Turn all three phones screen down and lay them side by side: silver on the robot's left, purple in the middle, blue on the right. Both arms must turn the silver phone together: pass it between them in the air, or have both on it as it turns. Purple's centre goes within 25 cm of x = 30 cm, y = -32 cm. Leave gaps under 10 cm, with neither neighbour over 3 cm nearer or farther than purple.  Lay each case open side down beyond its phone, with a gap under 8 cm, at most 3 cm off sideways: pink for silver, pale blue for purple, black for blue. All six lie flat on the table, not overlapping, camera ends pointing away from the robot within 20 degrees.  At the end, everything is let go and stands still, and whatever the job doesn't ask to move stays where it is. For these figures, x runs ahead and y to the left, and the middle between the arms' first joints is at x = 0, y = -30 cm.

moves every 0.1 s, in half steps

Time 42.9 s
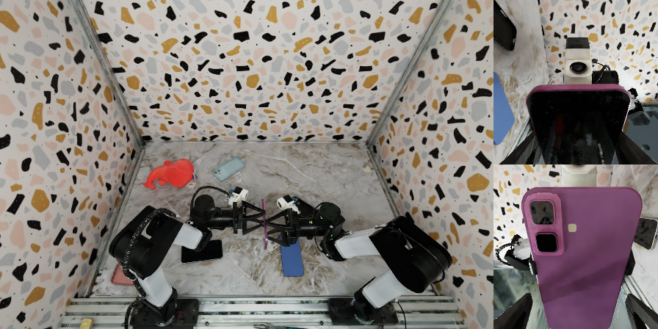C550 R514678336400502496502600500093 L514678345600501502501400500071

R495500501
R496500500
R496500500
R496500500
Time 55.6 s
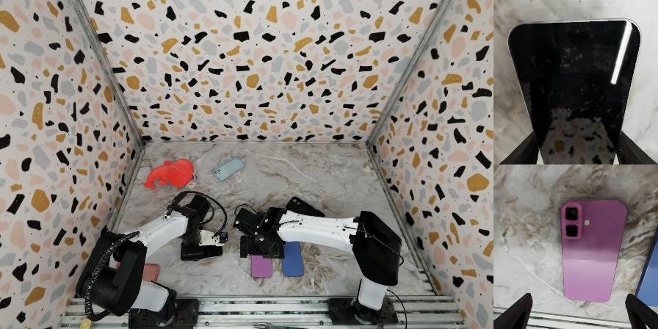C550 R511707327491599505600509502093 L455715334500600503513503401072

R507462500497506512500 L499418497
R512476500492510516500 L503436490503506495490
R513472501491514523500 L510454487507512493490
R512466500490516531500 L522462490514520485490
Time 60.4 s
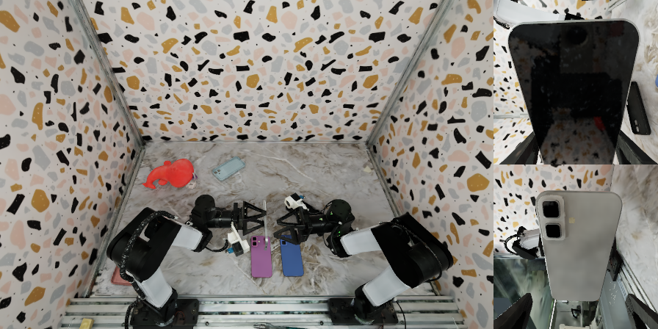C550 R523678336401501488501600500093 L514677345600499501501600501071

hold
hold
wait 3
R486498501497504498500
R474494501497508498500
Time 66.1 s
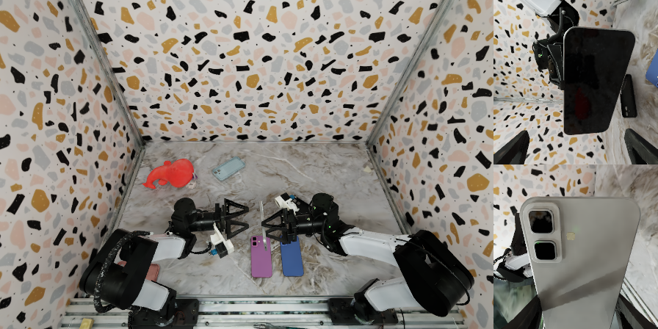C550 R513679336402518495518598499071 L500673343599499511502599489093

R490530494499504471504 L464524497434470504500
R490526494502504471500 L462528500432468503500
R489520495503502472490 L459534498431468502500
R489516495503502472490 L457536497431466502500
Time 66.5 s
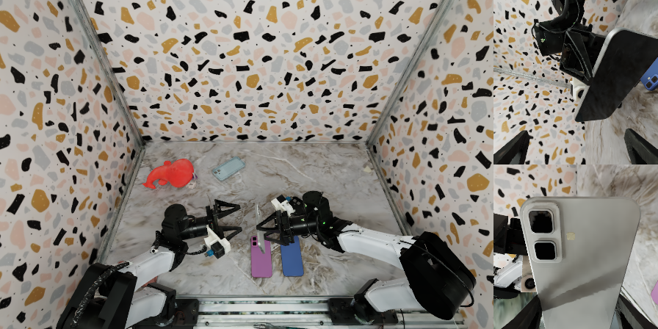C550 R510683335405531495531595499071 L494672342596503527506595468093

R490516494503502472504 L455538496432466501500
R489520491503502472500 L456542495430466500500
R489522491503502472500 L455548494429466497500
R489522491502502473490 L453550492429466497500
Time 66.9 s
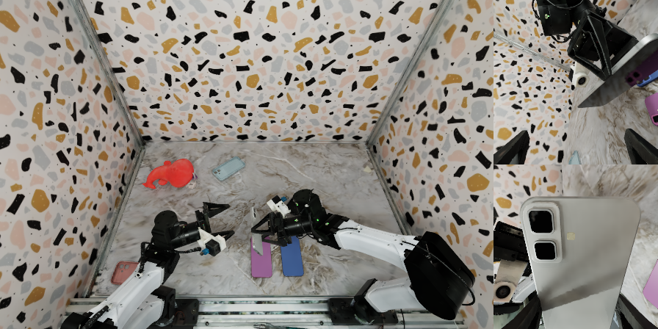C550 R508685334410543495543590500071 L487672341591508542516585450093

R488524493501504472490 L451552491430464495500
R487528494502504471504 L451550489430464495500
R487530494500504469500 L449552488431464493500
R486528496502502471500 L447552487432464492500
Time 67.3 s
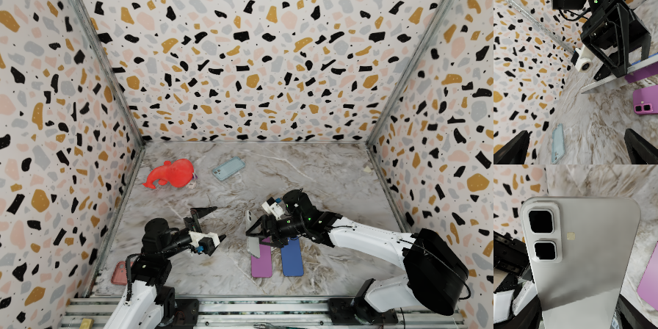C550 R505688333416554496554584501071 L479674339582515556530572437093

R488528497502502471490 L448548485434464490500
R489528495502502471490 L449538483437464488500
R488528493502502471504 L450528481443464486500
R488526493502504471500 L450520481447464487500
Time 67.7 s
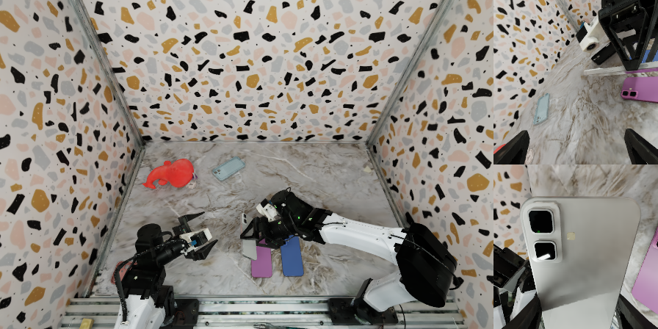C550 R501691332424565496565576502071 L470679338571526566547553429093

R490526494502504471490 L450520479448462485500
R490526494502504471490 L451520477451462484500
R491528495499504471504 L450520474452462483500
R493528493499504471500 L450520474455462482500
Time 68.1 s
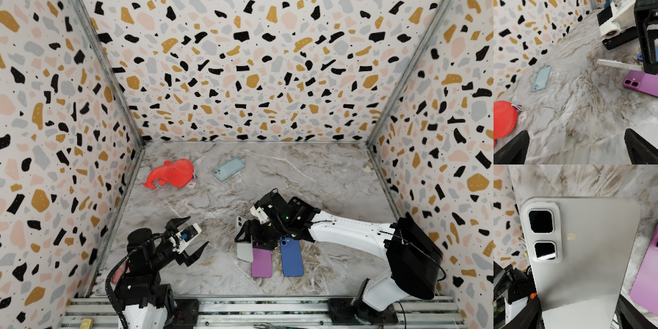C550 R498694331432574497574568503071 L461682336557536574566535433093

R494528494499504471500 L455516475459466482500
R497524493499504474490 L467512473464472483500
R500520493500504477490 L479508473470480484500
R506516494499506483504 L496502476480492488500
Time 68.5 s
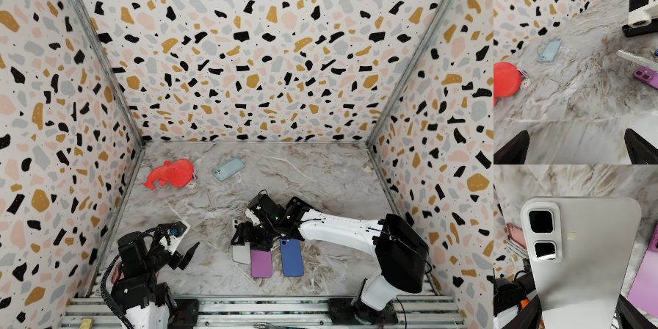C550 R495697330440580497580560504071 L453684334544546578579521443093

R508514495498506485500 L500500481484494488500
R505512496498506485500 L500498484487496487500
R502510497498504485490 L497494486488494488500
R500510496498504487490 L497492486488492488500
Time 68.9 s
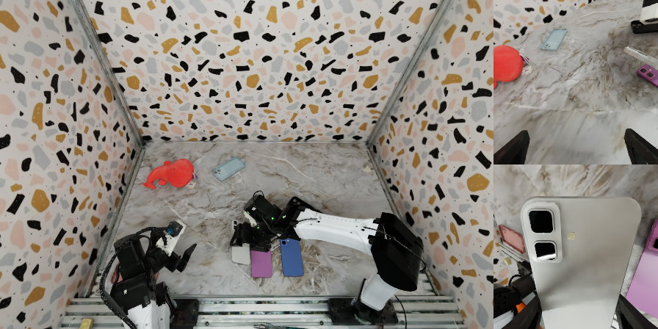C550 R495699330444583498583556504071 L450686332539549578584515448093

R503512495498504487504 L501492487488494488500
R504512493497504486500 L501494487488496488500
R504510493498504487500 L502492489492498490500
R506506494499504490490 L507490493494502491500
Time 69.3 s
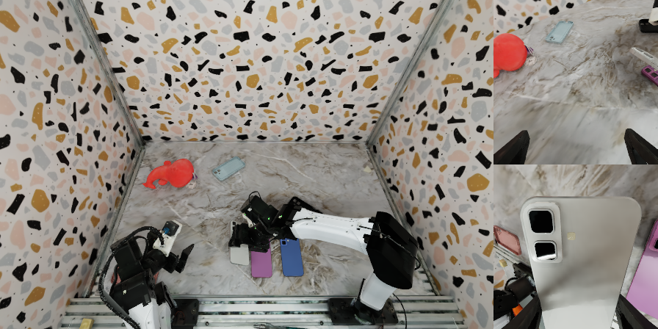C550 R494700330447585498585553504071 L448687331535552578588511453093

R508504495498504492490 L514488492497506493500
R509504496497504493504 L515486495499508495500
R507502497497504493500 L515486495499508495500
R507504497497504493490 L512486496499506495500
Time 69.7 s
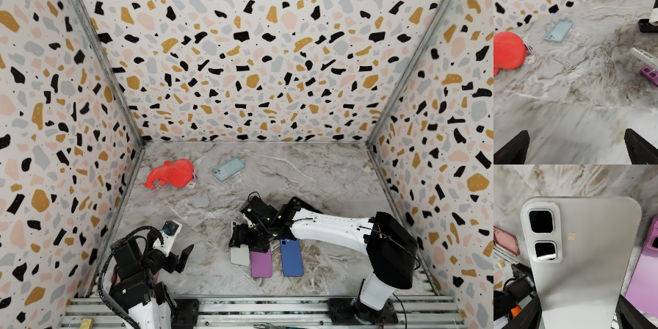C550 R494700330448585498585552503071 L448686331536552577588510453093

R507504497499504495490 L512488496499506495500
R505504496498502496504 L511494497500506496500
R504502498 L508498498
R503502499498500499490 L505500499
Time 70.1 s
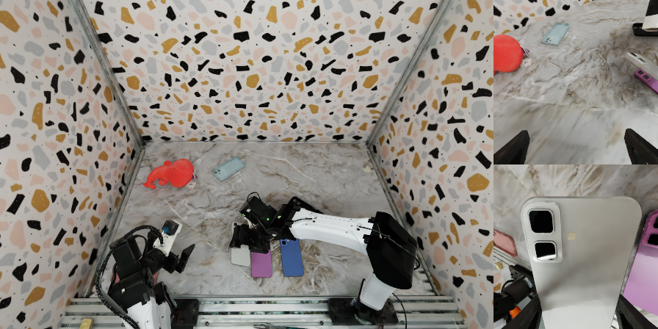C550 R495700329450587498587550502071 L449685331538551577587508451093

hold
R500500500500500500504
hold
hold
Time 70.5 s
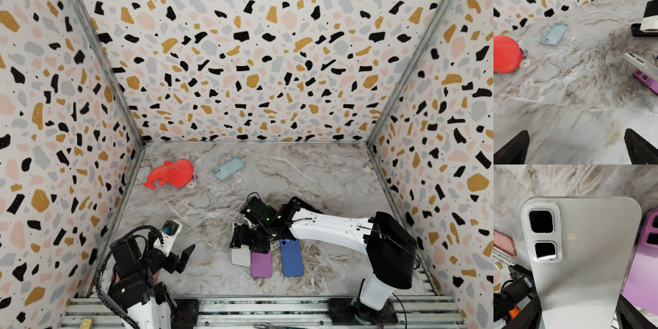C550 R495700329450587498587550501071 L449685331539551576587508451093

R494506499501500494490 L482508496490486497500
R488512497501500487490 L464514490482472491500
R484518495503500480504 L450516486476460490500
R488524493502500478500 L447516484474456489500
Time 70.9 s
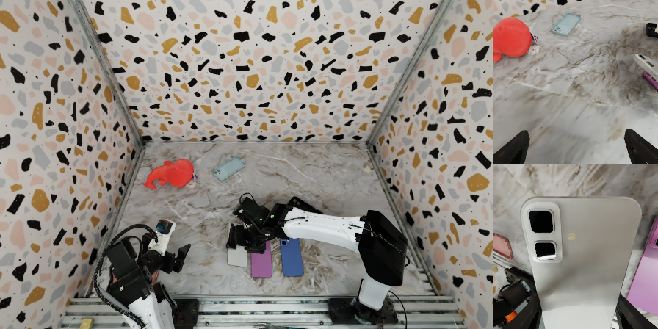C550 R492701329455589498589545503071 L444686330531556577593501463093

R495526492502502473500 L450520479472458488500
R499528495501502472490 L445526478471454487500
R500528496502502471490 L444528477471452487500
R503528495500502469504 L446528477471452490500
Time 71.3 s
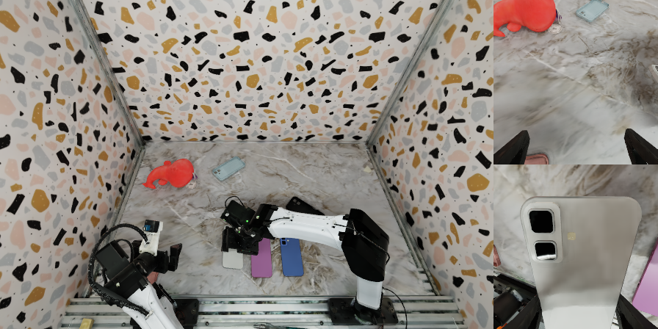C550 R488705328465594499593535503071 L437689328518563575598490484093

R509528494500504469500 L445526476471450490500
R510528492501504468500 L443526475471446490500
R514528492501504468490 L440528475471444490500
R514530492501502468490 L438528474473442491500
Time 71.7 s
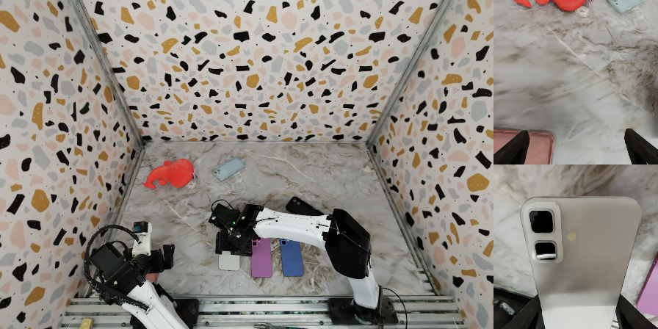C550 R486708328475597499597525503071 L430692325507571570598483508093

R519530493500502465504 L436526475475440492500
R523530493500502465500 L432524477476436493500
R525528494501502463500 L431522479477436495500
R529528492501504463490 L431522479479434496500
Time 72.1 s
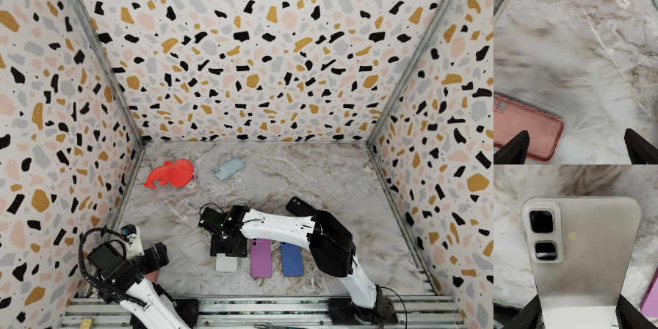C550 R483711328486599500599514503071 L424695322494579561591479535093

R530528493502504466490 L431522479479434499500
R533528492500502469504 L431522479481434500500
R536542494499502474500 L432524477483432501500
R533554496500502481500 L434524478483432501500
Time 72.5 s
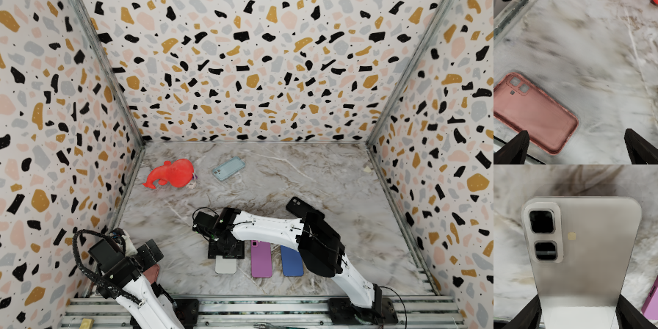C550 R483715327494600500600506503071 L417698320482584551578481559093

R531544495500502484490 L436526478484432504500
R531534495501502487490 L437528476484430504500
R531524495501502487504 L438528474484428507500
R529520494501500487500 L439528472486428508500
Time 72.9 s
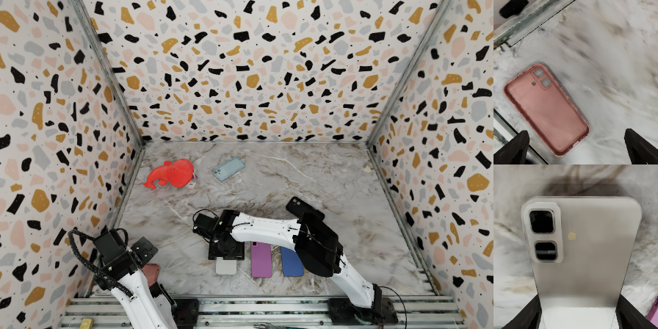C550 R483718328495600501600505502071 L411701319472588538559485579093

R531518495499500486500 L441528474487428511500
R532518494499500486490 L444526473486428512500
R529518494498500487490 L447524472486428515500
R525514494497500489504 L449522472488428516500
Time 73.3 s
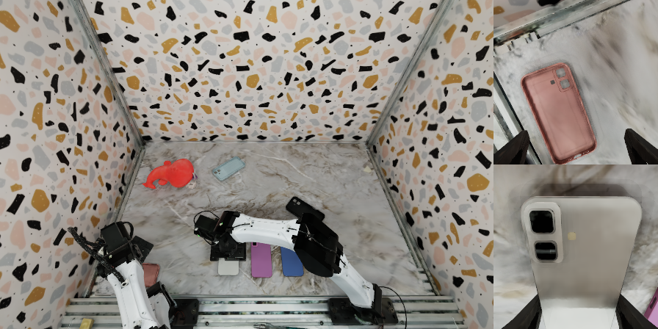C550 R486719327498600501600502502071 L407705318465591522535491593093

R515506495500500493500 L449518472490426520500
R508502498 L452514471491428523500
R504502498499500497490 L459508475492444521500
L462502477494450522500
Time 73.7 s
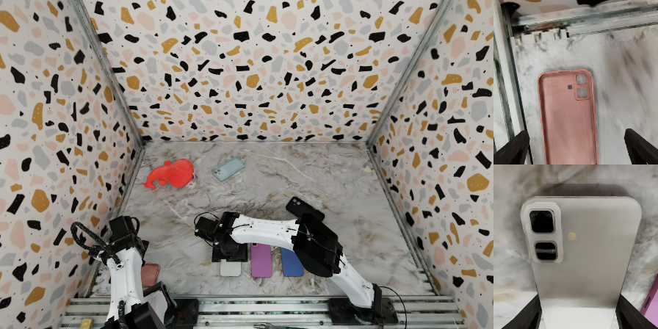C550 R487720327501600501600499502071 L404709316459591506510498599093

R500500500500500500504 L464500478495454523500
L468496480495460523500
R497502501 L468490483496470521500
R497508501499500502490 L473486483497480520500
